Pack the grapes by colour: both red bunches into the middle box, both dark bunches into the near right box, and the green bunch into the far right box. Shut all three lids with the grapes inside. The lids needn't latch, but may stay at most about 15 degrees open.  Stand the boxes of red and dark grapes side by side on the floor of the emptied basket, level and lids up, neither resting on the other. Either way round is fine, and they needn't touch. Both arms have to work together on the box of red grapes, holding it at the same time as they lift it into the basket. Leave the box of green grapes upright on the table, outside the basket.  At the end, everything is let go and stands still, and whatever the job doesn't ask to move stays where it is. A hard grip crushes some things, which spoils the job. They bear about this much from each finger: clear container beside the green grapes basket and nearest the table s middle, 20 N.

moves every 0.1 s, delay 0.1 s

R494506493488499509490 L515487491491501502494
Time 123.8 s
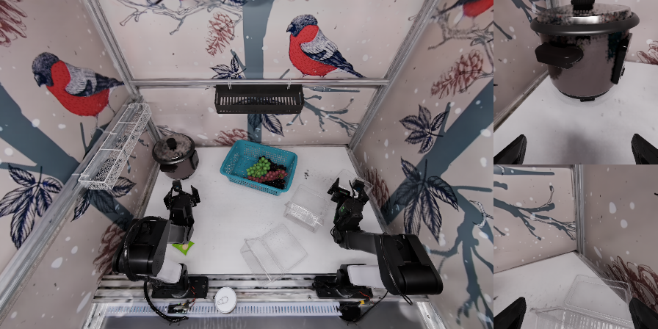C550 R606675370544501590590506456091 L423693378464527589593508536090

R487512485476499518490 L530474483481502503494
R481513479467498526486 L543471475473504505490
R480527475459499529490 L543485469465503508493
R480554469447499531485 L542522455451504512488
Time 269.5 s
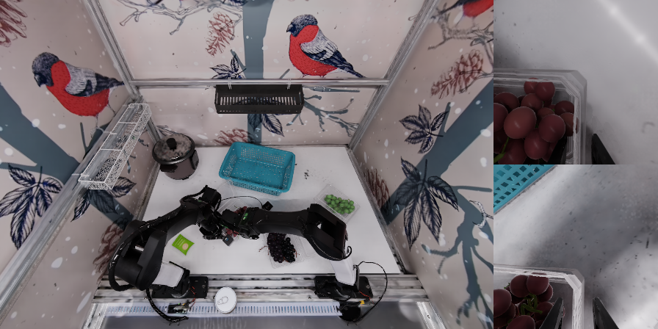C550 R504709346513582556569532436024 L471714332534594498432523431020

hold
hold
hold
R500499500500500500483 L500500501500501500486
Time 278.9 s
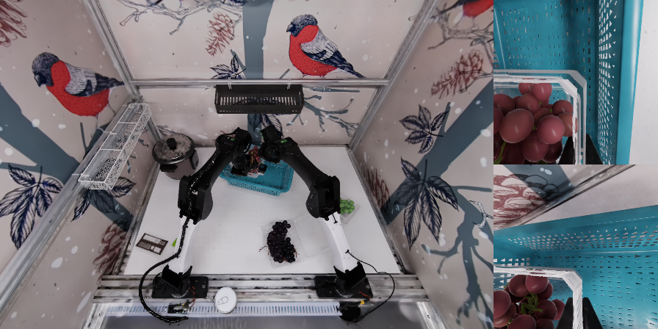C550 R521686422484581557588537472006 L497693396525595516467524409006

R479538513499499503500 L486521508
R481540512499499503500 L487522507498498502500
R482541510498499503500 L488522506497498502500
R484540510498500502500 L488521506497498502500
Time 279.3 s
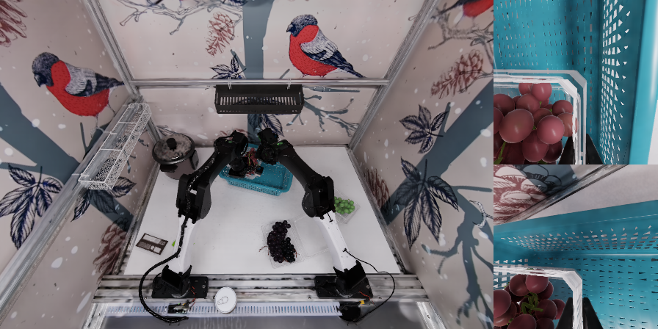C550 R517691424482580557588539474006 L494698398525596516468524408006

R487540509497500502500 L490521505497499502500
R489544507496501501500 L492525504496499502500
R492544504495501501500 L494525501496499502500
R492543504496501500500 L494525501496499501500
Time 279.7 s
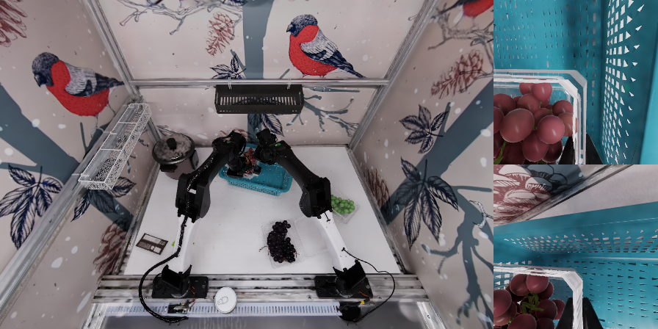C550 R515694426480580557588540475006 L492700399524596517469524408006

R493540504496501501500 L495522501496500501500
R493539504497501501500 L494521501496500501500
R493539504497501501500 L494521501496499501500
R492542504496501501500 L495523501496499501500
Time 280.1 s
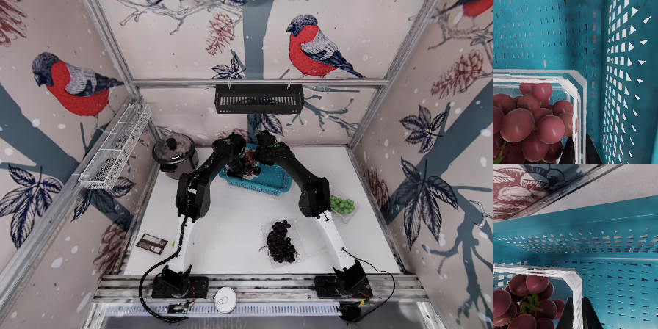C550 R514696426480580557588540474006 L492702400524596517468524408006

R493541503496501501500 L495522500496499501500
R494539503496501501500 L495520500496499501500
R494536503496501501500 L496518500496499501500
R494535502496501501500 L496517499496499501500
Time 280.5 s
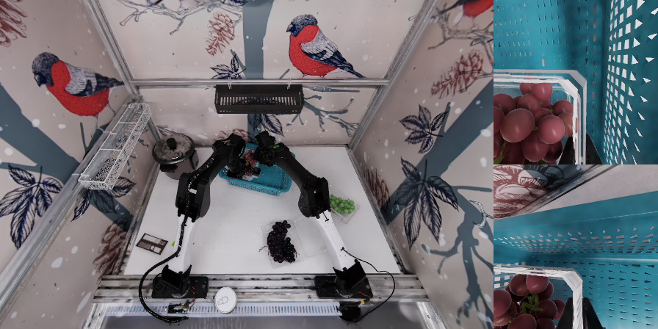C550 R514697426480580556588540474006 L491703400524596517469524408006

R494535502496501501500 L496517499496499501500
R494535502496501501500 L496516499496499501500
R495532502497501500500 L497514499496500501500
R497523502 L498507499
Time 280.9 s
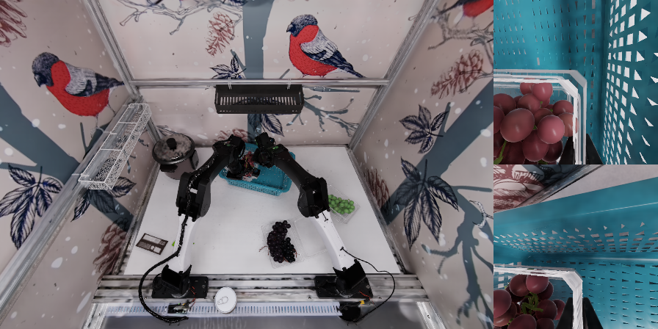C550 R513702426479581555588540474006 L490707400523596515469522407006

R500512501
R501502501 L502493500
R502499501 L502492500
R502500501 L502492500
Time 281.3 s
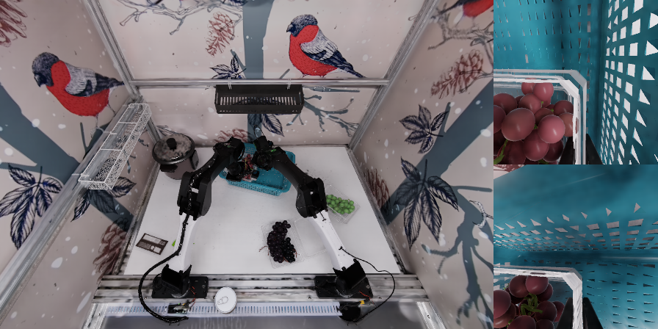C550 R512706426479582553587540473006 L490710400522597512469519407005

R503499501 L502492500
R502500501 L502492500
R502499501 L502493500
R502498500 L502494500
R502498500 L502495500
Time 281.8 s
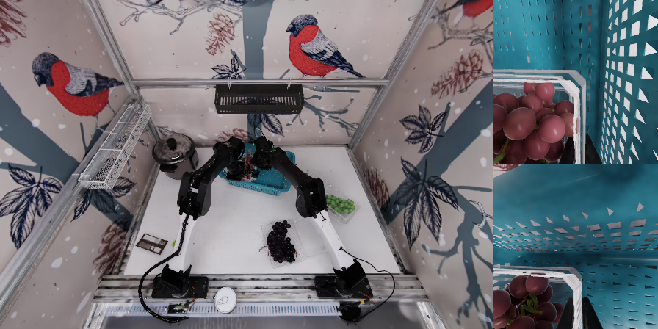C550 R512707427479582554587540473006 L490709400522597513469519407005

R502498500 L502495500
R502498500 L502496500
R502499499 L501497500
R502498500 L501497500
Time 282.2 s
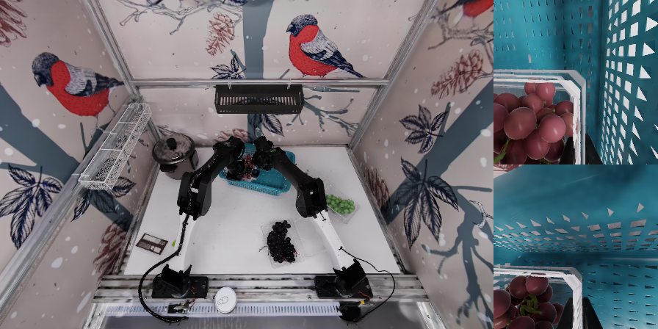C550 R512707427479582554587540473006 L490709400522597513469519407005

R502499499 L501497500
R502499500 L501497500
R502499500 L501497500
R501499499 L501497500
R501498500 L501497500
R501498500 L501498500
R501498500 L500498500
R500498500 L500498500
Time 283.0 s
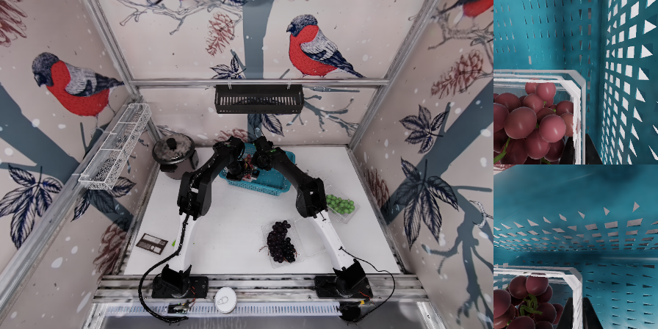C550 R512707427480582554587540472006 L490709400523597513469519407005

R500498500
hold
hold
hold
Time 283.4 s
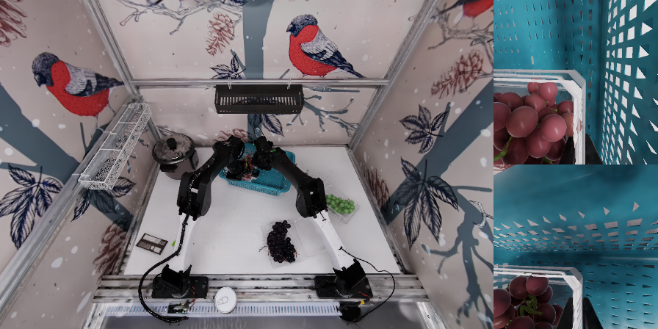C550 R512707427480582554587540472006 L490708400523596513468520407005

hold
L500501500500499501514
L500501500500499501513
L498503501500498501507
R500498500 L493506502499497502500
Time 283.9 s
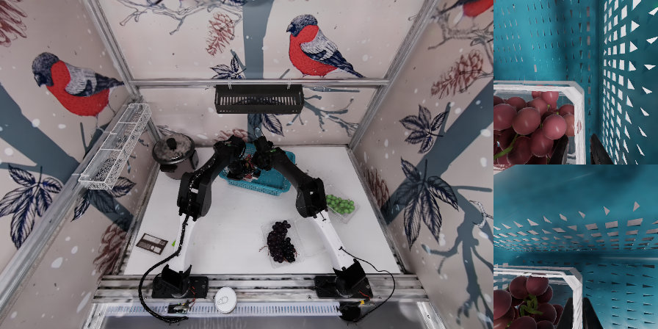C550 R512707427480582554588540472006 L493706399525596513466522408018

L490509503499496503500
L491509502498496503500
R500500500 L492509501498497503500
R500501500502500499500 L492509501498497503500
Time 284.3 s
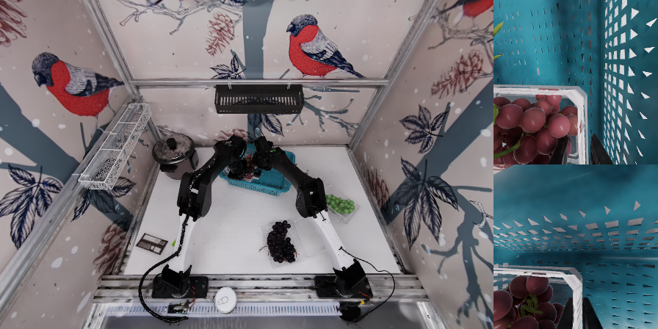C550 R512707426480582554588540472006 L493706399526596514466522409018

R499503500503500498500 L492508501498497503500
R499501500504500497500 L493508501498498503500
R498498501505500497500 L495508501
R499500501505501497500 L497507501
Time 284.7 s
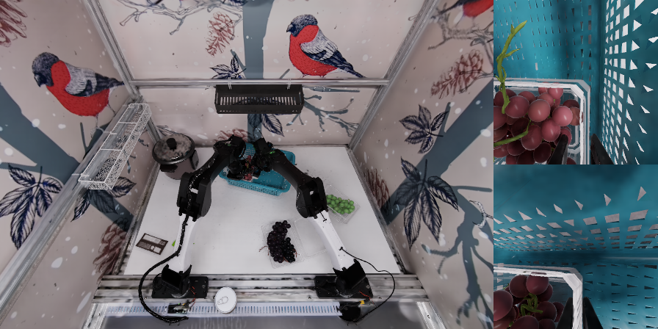C550 R512709426481581555588539473006 L492706399524596514468521408018

R499501500505501497500 L499506501
R499502500505500497500 L500504501
R499502500503500497500 L501502500
R499502499
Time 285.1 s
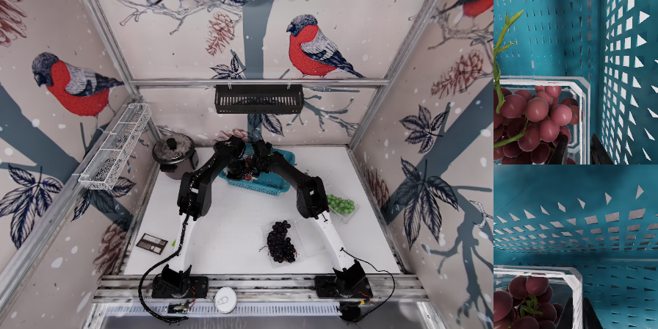C550 R511709427483579559589538474006 L491707399523597513468520407018

R500502499501500498507
R500502499501500498507
R500502499500499499512
R501503498500500498508
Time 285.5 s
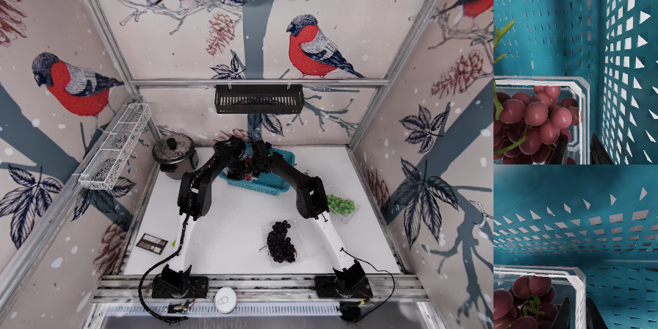C550 R511708427483578560589539475014 L491707399523597513468520407018

R502503498
R502503498
R502502498
R502502498
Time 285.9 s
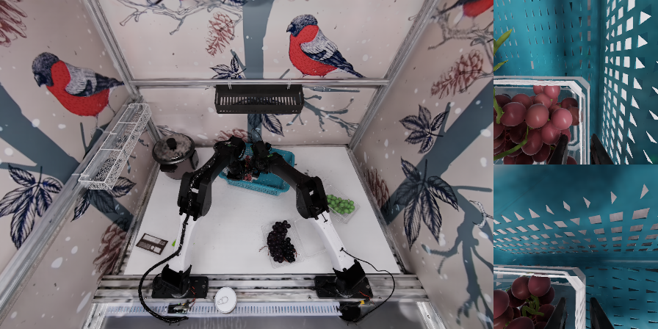C550 R511709427484578561589538475019 L491708399523597513468520407018

R501501498
hold
hold
hold
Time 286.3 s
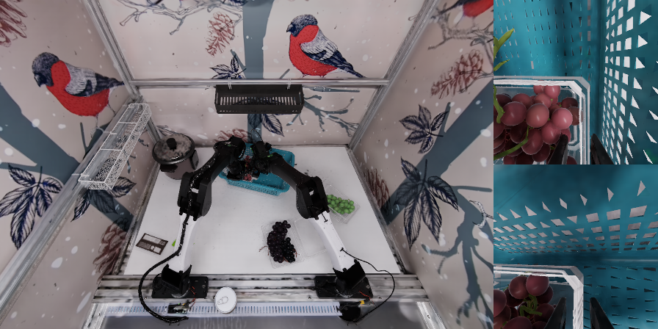C550 R511709427485578561589537475019 L491708399523597513468520407018

R501495496
R502491492
R502487489
R502483490
R502479491 L501494502
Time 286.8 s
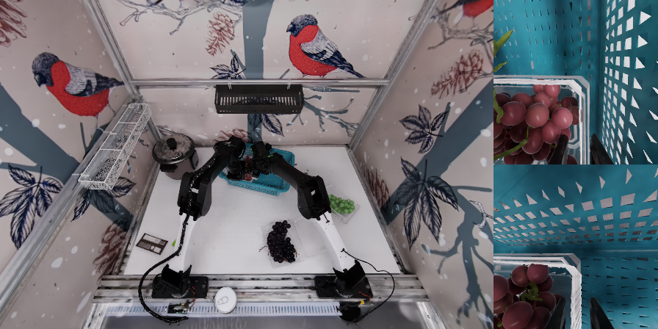C550 R511707423485579559590536475019 L491708399523597513468520407018

R505479491 L500489503
R507475490 L500483505
R508470488 L499478505
R508465487 L495474503
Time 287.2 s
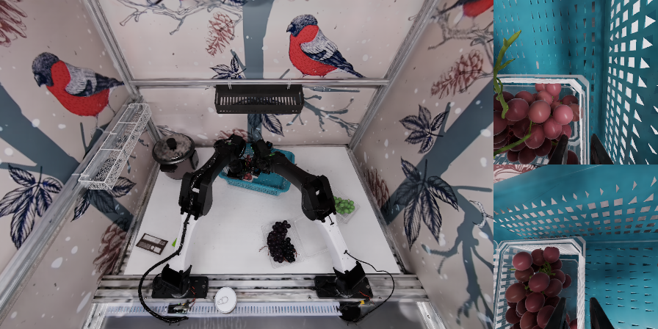C550 R512700420484578560590537476019 L491705401523597513468520408018

R509463484 L492473501
R508461481 L489470497500499500500
R507460479497501500500 L486469492500498501500
R507458479497501499500 L483466481501498502495
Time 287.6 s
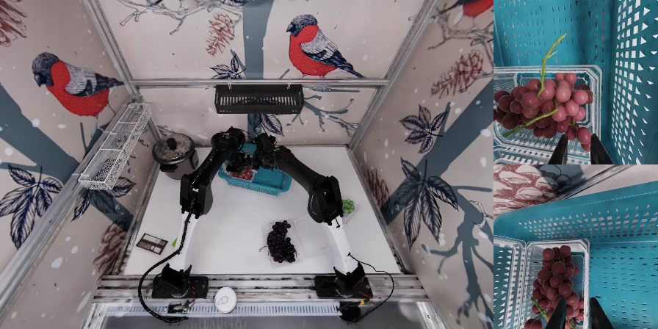C550 R514686416483577562590538477019 L490697403523596515467522408018

R507454480497501500500 L482455476506498502495
R507467486498502500500 L477444475510497502494
R507483491497502500500 L475437480515497501500
R507499496497503499500 L481448491514497500500
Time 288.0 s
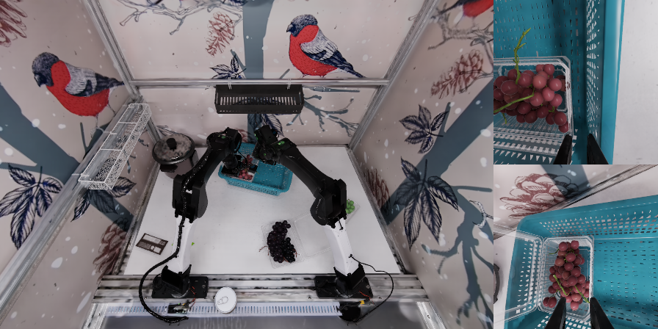C550 R514672411482576562590538479019 L485690394520597514468520408011

R505506499497503499500 L474458495513497501500
R504506501498503500500 L469464498512497503500
R503505502498503500500 L468469497511497503500
R502504503 L464464502513497503495
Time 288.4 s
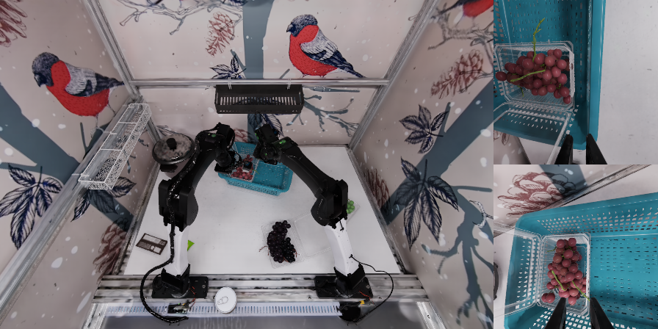C550 R515672409483578561590537477019 L479680392520595523470529409010

R502504503 L462462506515498503495
R501508503 L464465507514498503500
R501513502 L462472513513498503496
R501513502 L463477519513499503500
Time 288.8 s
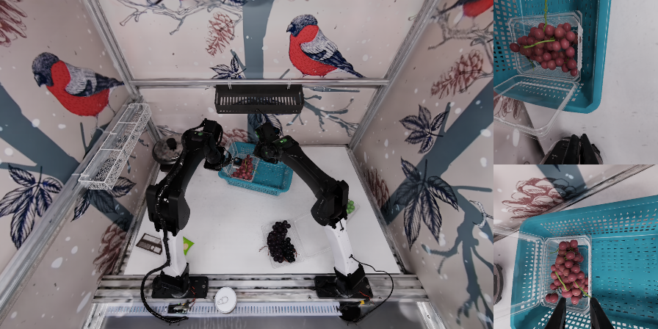C550 R515669409483577561589538476019 L468673394517593533473537411001

R500510502 L467481519511500503500
R500504501 L467484524512500503500
L470485527511500503500
R500497501 L478486524510500502500
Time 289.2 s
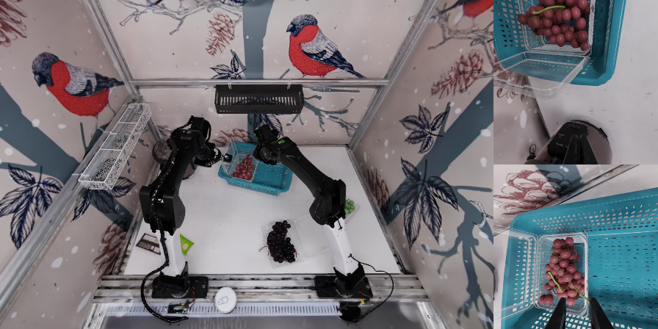C550 R515673410485579559590536475019 L458671400515591540474542413000

R500497501 L487494527508500502500
R500497500 L496501525506501502500
R499497500 L499502524505501501500
R499497500 L500502521505501501500
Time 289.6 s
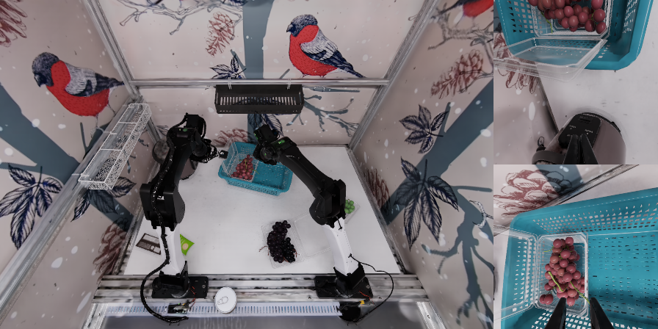C550 R515673410485579559590536475019 L454672407513589544473546415000

R500497500 L501498518505500501500
R500497501 L502496516505500501500
R500497501 L502495515505500501500
R499497500 L502496513505500501500
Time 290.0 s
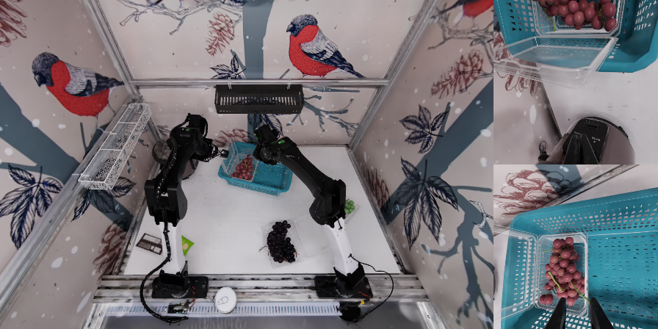C550 R515673410485579559590536475019 L454675411513589544473546415000

R499497500 L502496513504500501500
R500497500 L502496513504500501500
R500497501 L502496512504499501500
R500497501 L501496508503499501500
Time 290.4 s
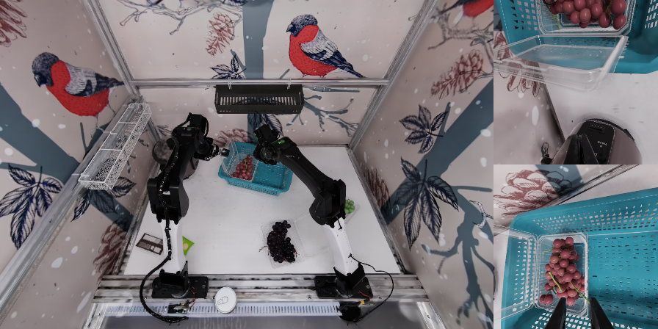C550 R515673410485579559590536475019 L454677414514588545473547416000

R499497500 L501494506503499501500
R499497500 L501492505504499501500
R499497500 L501491504504499501500
R500497501 L501492504504499501500
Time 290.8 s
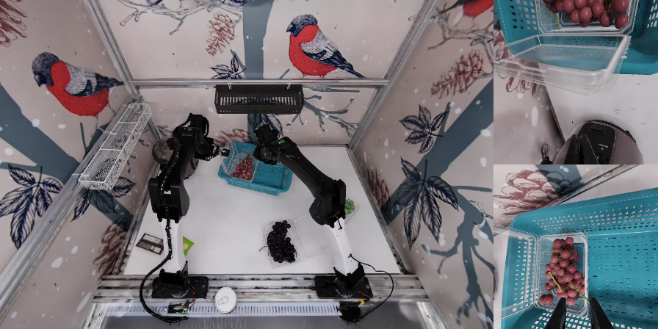C550 R515673410485579559590536475019 L455677415513588545473547416000

R500497500 L501492503503499501500
L501493503
L500493502
L500493502
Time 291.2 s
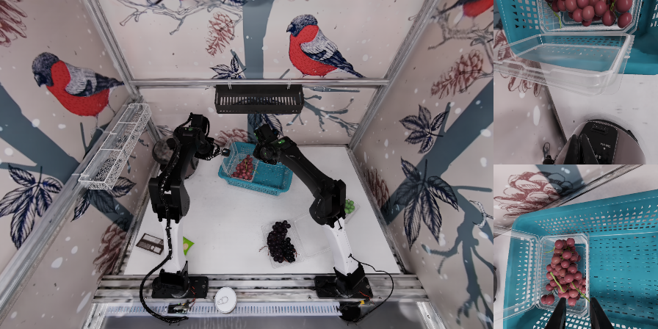C550 R515672410484578560590537475019 L455677416512588546473548416000

L500494501
L500496500
L500497500
L500497500
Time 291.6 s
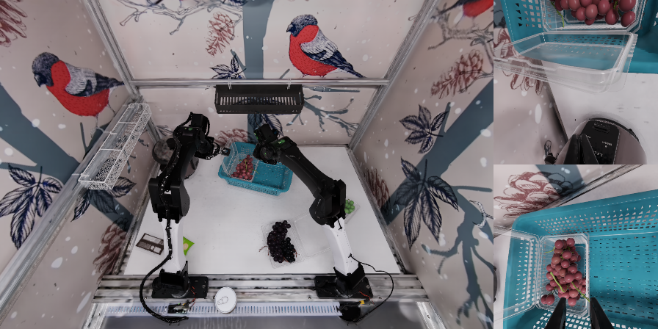C550 R515672410484578560590537475019 L455676416512587547473548417000

L500497500
L500497500
hold
hold
hold
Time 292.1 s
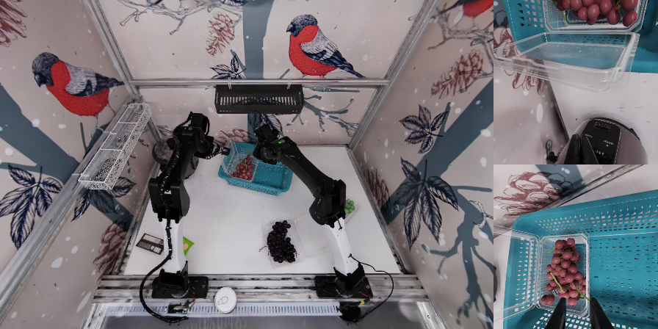C550 R515673410484579560590537475019 L455675416512587548473549417000

R506499475499491494500
R512497451498482487500
R516493432498474482500 L502512507
R510482429501469483500 L504525515
R507486429501465482500 L506533521
